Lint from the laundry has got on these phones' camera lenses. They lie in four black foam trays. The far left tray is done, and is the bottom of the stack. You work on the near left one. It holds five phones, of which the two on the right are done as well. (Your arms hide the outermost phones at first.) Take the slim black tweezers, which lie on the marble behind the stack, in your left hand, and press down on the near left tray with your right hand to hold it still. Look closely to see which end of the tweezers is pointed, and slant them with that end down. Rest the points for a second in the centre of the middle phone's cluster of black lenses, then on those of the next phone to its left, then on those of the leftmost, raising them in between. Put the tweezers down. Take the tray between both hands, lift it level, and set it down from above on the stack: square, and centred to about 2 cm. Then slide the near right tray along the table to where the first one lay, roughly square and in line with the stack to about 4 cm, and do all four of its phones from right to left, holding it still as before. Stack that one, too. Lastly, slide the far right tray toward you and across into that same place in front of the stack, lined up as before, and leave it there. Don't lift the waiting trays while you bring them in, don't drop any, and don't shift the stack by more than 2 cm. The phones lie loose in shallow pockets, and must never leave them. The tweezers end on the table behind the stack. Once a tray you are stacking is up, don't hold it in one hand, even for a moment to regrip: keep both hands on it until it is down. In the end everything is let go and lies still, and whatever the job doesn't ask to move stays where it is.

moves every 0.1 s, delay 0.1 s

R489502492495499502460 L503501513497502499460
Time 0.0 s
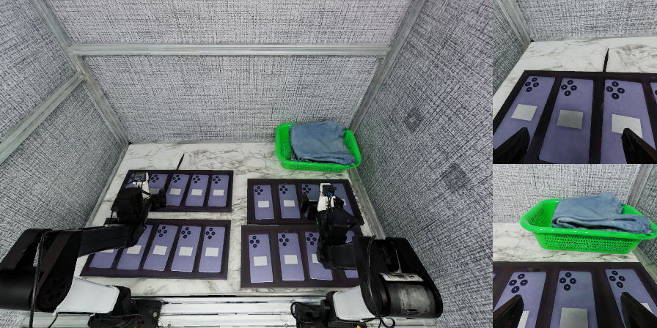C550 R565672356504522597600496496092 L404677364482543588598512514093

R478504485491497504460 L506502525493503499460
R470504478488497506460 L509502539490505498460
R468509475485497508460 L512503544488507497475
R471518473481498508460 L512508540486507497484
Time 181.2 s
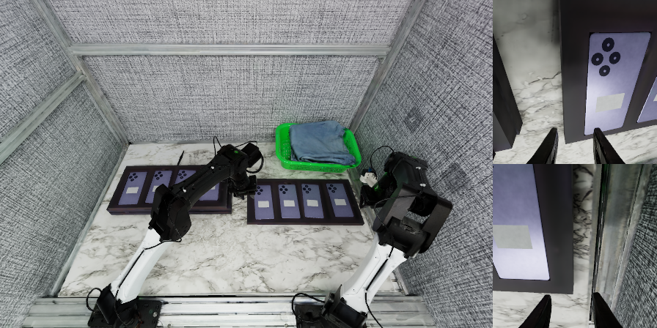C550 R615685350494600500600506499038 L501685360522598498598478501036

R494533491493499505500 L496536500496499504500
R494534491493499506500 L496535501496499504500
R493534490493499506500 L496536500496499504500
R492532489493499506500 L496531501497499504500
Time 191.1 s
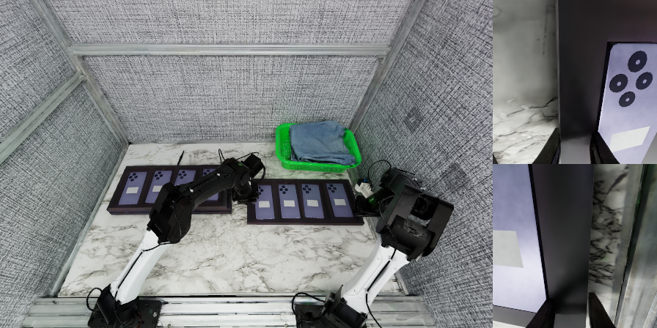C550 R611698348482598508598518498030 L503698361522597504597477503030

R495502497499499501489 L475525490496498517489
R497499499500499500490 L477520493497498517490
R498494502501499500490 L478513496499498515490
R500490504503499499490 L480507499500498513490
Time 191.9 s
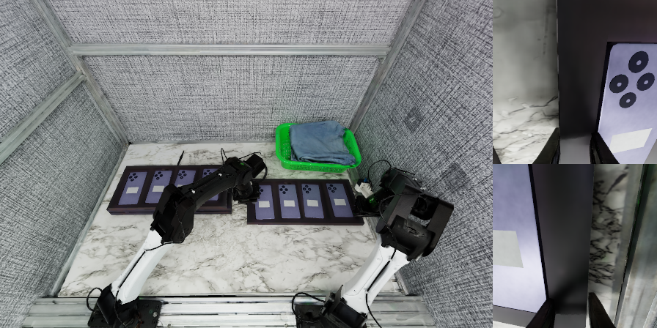C550 R611698348482598508598518498030 L503698361519598504598481503029

R501498500500499498490 L491499500502499506490
R502499499 L493497501503499505490
L493497501503499505490
L493497501503499505490
L493497501503499505490
L493497501503499505490
L493497501503499505490
L493497501503499504490
L493497501503499504490
L493497501503499504490
L493497500503499504490
R501490503499499495490 L489490504501498504490
R502481505499498492490 L484483507499497504490
R503480504498499493490 L484483507498497504490
R503480504497499493490 L485485507497497504490
R503482498497499493490 L485490499497498505490
R502485492497499494490 L485493493497498506490
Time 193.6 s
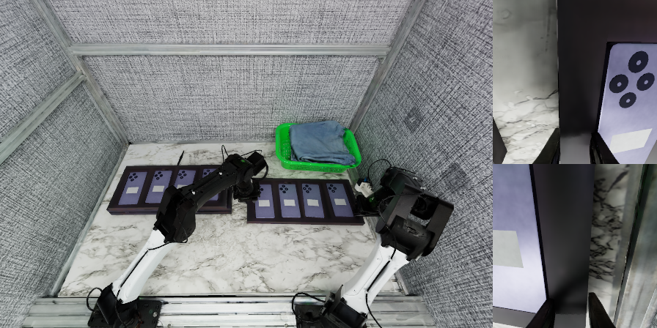C550 R610697348483598506598517498030 L503696361517599502598483504029

R500487482496499495490 L483495483497498508490
R499488473496499496490 L483495475497498509490
R498488461495499496490 L482493464497498510490
R495487453495499497490 L481486457498499510490
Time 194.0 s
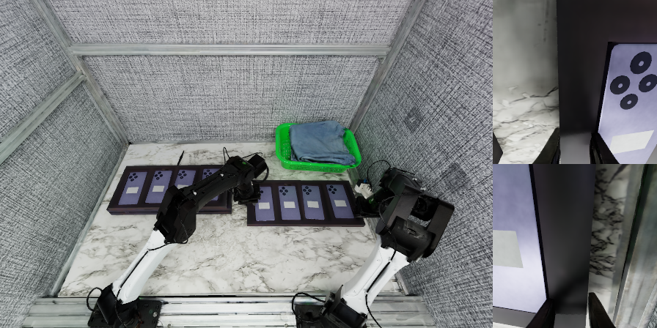C550 R610697345485599506599515499030 L503698358515599500599485504029

R495486448495499497490 L481487452499498509490
R495486449496499497490 L481488452500498508490
R496487451497499497490 L482489454501497507490
R496487453498499496490 L483489456502498506490
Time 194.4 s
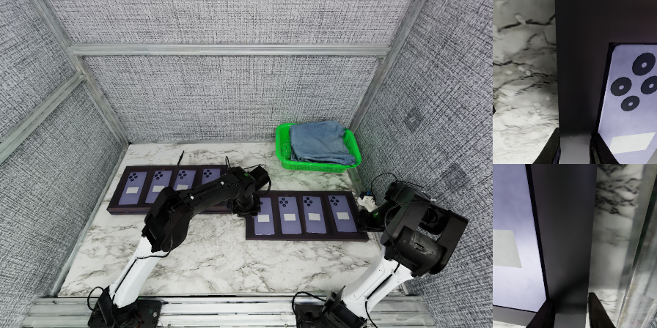C550 R609697330484599502599516499030 L502697343512599497599488504029

R496488454498499496490 L483490457502498505490
R496487455499499496490 L483490458503497504490
R497488456499499496490 L484490459503497504490
R497488457499499496490 L485490461503497503490
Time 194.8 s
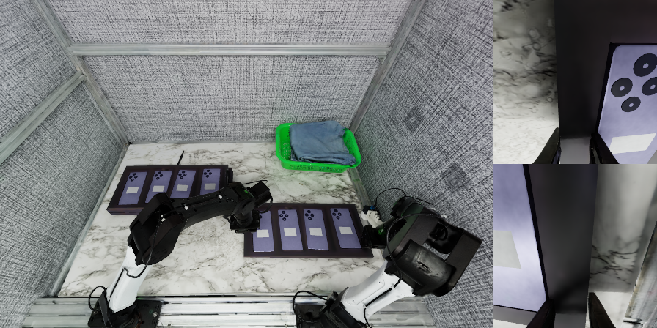C550 R608698315484599501599516499030 L500697327510599496599490504029

R499488471500499496490 L487489476504498503490
R498489475500499497490 L489491479503498503490
R499490478500500497490 L491492482503498502490
R497491476 L491493481503498502490
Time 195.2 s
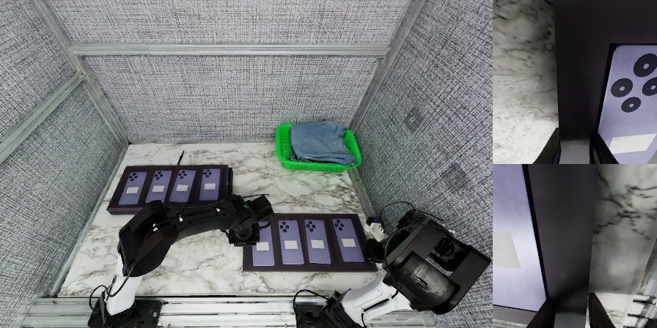C550 R607698305485599500599515499030 L500698317510599496599490504029

R495491481 L490491485502499502490
R495492484499500499490 L492492487
R495492486 L493493489
R494493485 L493493488502499501490
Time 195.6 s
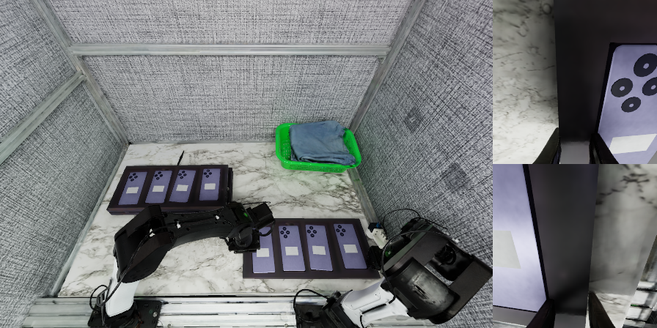C550 R607698300486599501599514500030 L500698312510599497599490504029

R493493484 L493494488
R493494486 L493494490
R493495487498501501490 L495495490501500500490
R493496487 L496496490
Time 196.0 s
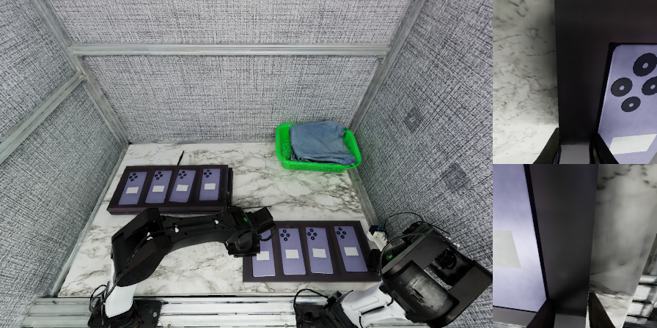C550 R607698298486599502599514500030 L500698309510600498599490505029

R493496486499502501490 L497497489
R493496487 L497497490
R492496488 L496497491
R492496490498501501490 L496497492
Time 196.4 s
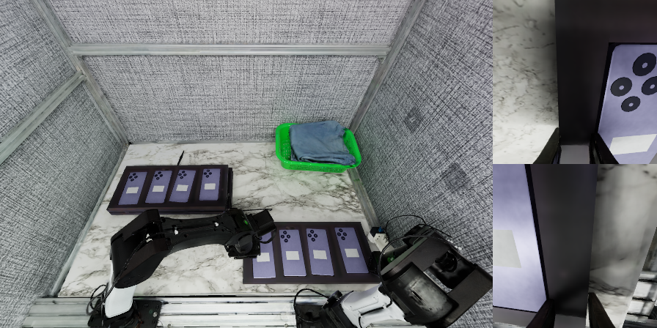C550 R607698297486599503599514500030 L500698308510600499599491505029

R492496491497501501490 L496497493
R492496491497501501490 L496497493
R492496491497501502490 L496497493
R492496491497501501490 L496497493
R492496491497501502490 L496497493
R492497492497501502490 L496497493
R492497494497501502490 L496497494
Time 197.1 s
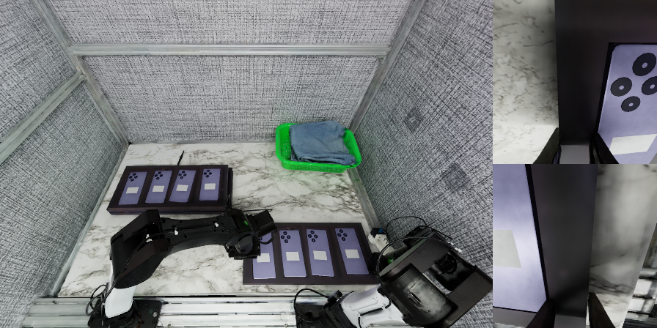C550 R607698296487599503599513500030 L500698308509600499599491504029

R492496494497501502490 L495497494
R503493501500500498490 L490494502502498501490
R513488508502499495490 L485490510505497502490
R505489508502499497490 L479491509505497503490
R498490507502499499490 L474492508504497503490
R486491506502499500490 L464493508504497504490
R475493506502500502490 L457493508504497505490
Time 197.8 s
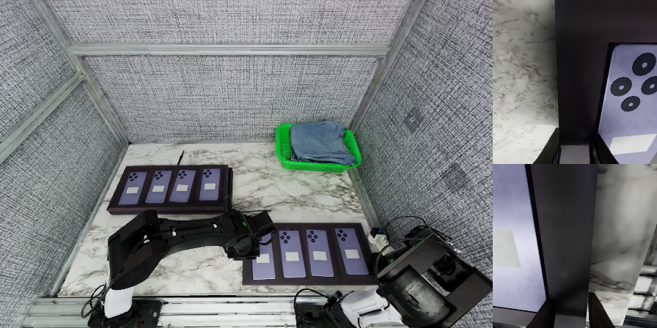C550 R606697296487599503599513500030 L499698307511599499599489505029

R466494506 L448494509504498505490
R462493509503501502490 L443494511504498505490
R459492510504501502490 L440495513504499505490
R457492512504501502490 L438496513504499505490
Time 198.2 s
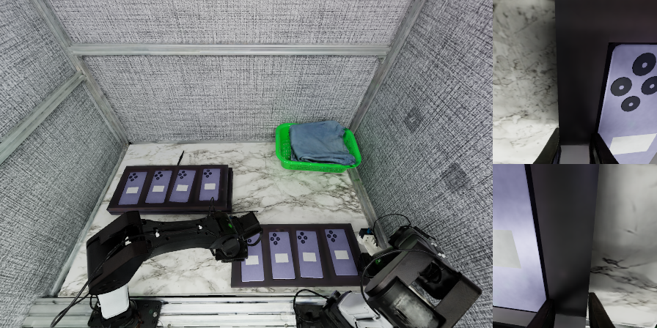C550 R596697295487599501599513501030 L488698306510599498599490505029

R456493513505501502490 L437497512504499506490
R456493514506501502490 L437497511505499506490
R455493514506501503490 L437498509504499506490
R455492516507501503490 L437498509504499506490
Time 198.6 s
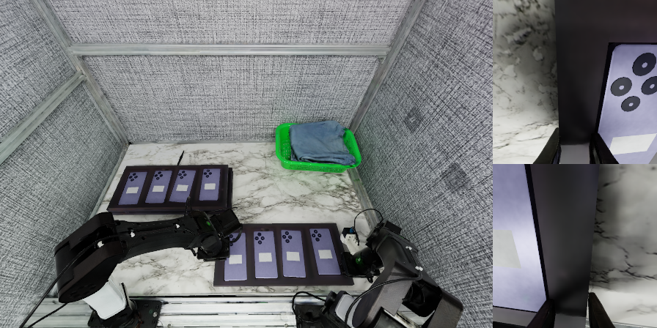C550 R581697295487599501599513501030 L474698306510599498599490505029

R470492516507501503490 L452498508504499506490
R469492516507502503490 L452498507504499506490
R464492517507500504490 L449499506503499506490
R469493517507501504490 L452499506503499507490
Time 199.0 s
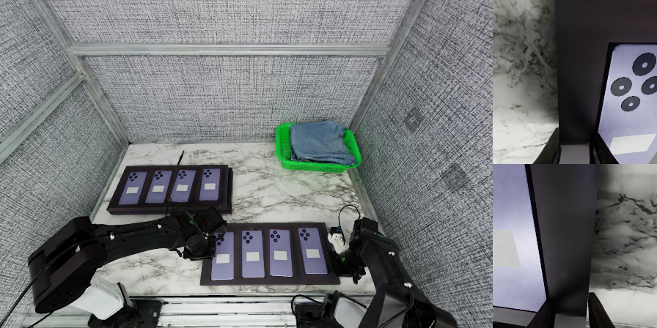C550 R571696296487599501599513501030 L463698307511599498599489505029

R466492518508501505490 L451498505503499507490
R461492519508500505490 L448499504503499507490
R465492519508501505490 L452499503503499507490
R462491520508501506490 L450499502503499507490
